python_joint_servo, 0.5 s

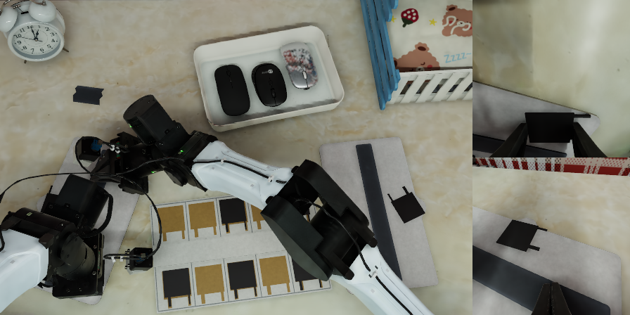R joints 50 152 115 -4 -38 -29, 335 257 16, -8 86 -51, 99 10 2, 0. L joints -18 74 31 -47 -1 68, 161 253 15, 0 1 -100, -100 -6 0, 43. Camera 10 13 868, 39 -1 -92, 0 -100 1
right.servo_j([0.880, 2.658, 2.013, -0.071, -0.658, -0.514])
right.gripper.move(0.000)
left.servo_j([-0.310, 1.291, 0.536, -0.817, -0.011, 1.187])
left.gripper.move(0.043)

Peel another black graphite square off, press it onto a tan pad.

right.servo_j([0.879, 2.671, 2.016, -0.122, -0.646, -0.512])
left.servo_j([-0.310, 1.145, 0.536, -0.836, -0.001, 1.185])
left.gripper.move(0.036)
